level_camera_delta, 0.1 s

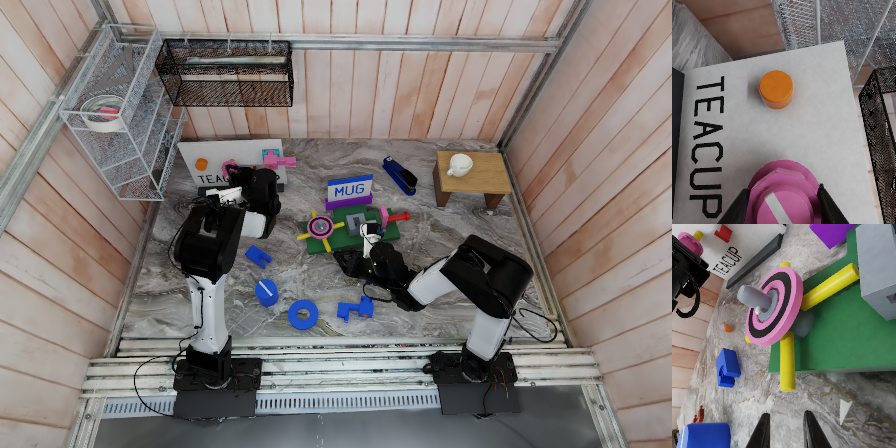R 29 892 469, -70 40 59, 63 74 24, 22. L -282 814 683, -69 11 72, 7 -98 21, 40. Camera 950, 2 84 54, 100 -2 0

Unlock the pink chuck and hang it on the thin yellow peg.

R500500500500500500499 L501500504500501500460
